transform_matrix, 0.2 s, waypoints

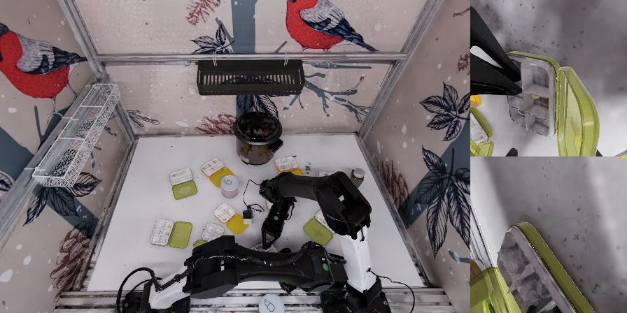R 178 -46 25, -64 33 -69, 62 -30 -73, 10. L 99 -66 71, 43 26 -87, -75 -43 -50, 45. Camera -133 59 872, 65 0 -76, 0 -100 -1
right matrix: 0.448 0.620 -0.644 0.178 0.894 -0.299 0.334 -0.046 0.015 -0.725 -0.688 0.025; gripper: 0.010
left matrix: 0.499 -0.753 0.428 0.099 -0.866 -0.427 0.259 -0.066 -0.012 -0.500 -0.866 0.071; gripper: 0.045

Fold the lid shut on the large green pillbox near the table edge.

right matrix: 0.431 0.631 -0.645 0.177 0.902 -0.312 0.297 -0.052 -0.014 -0.710 -0.704 0.021
left matrix: 0.483 -0.774 0.408 0.074 -0.875 -0.423 0.234 -0.079 -0.009 -0.470 -0.882 0.067
